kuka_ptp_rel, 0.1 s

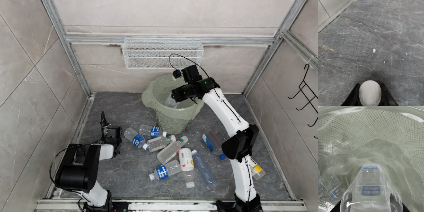R joints 29 128 139 -61 -2 -3, 498 -31 250, 55 34 -76, 52 -85 -1, 57. L joints -4 92 30 16 -26 -24, 361 355 32, 64 40 -66, 53 -85 -1, 28. Camera -115 74 874, 65 -1 -76, 0 -100 1

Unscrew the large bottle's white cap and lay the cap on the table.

R: PTP_REL {A1 -0.01, A2 0.28, A3 -0.18, A4 0.25, A5 -0.21, A6 0.10}
R: GRIP(17.1)
L: PTP_REL {A1 0.05, A2 0.30, A3 -0.12, A4 0.50, A5 0.03, A6 0.18}
L: GRIP(0.0)
